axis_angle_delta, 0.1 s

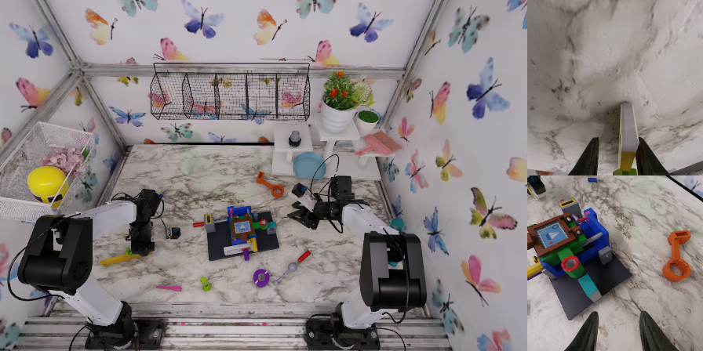R 340 -182 131, 34 74 -58, 91 -42 0, 37. L 248 322 32, -5 24 -97, -95 -30 -3, 36. Camera -125 -75 881, 63 -1 -77, 0 -100 1

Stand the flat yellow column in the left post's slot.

right position: 0.0 0.0 0.0; gripper: 3.7
left position: -0.2 0.2 -0.5; rotation: 0.00 0.99 -0.13 0.4; gripper: 3.6
